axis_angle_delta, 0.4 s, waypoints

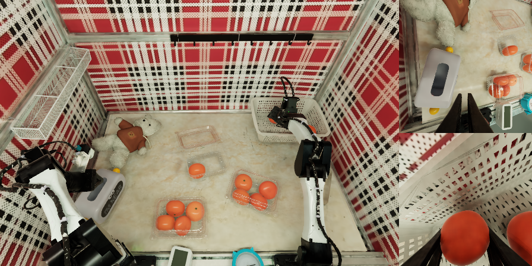R 683 -362 48, 73 -6 -68, -42 -83 -36, 64. L 230 401 210, 44 -27 -86, -6 -96 27, 12. Camera -120 55 890, 64 0 -77, -1 -100 0

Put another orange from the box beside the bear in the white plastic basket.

right rotation: -0.95 -0.18 -0.26 0.4; gripper: 8.4
left position: -0.1 0.0 0.0; rotation: -0.76 -0.64 -0.11 0.5; gripper: 1.2
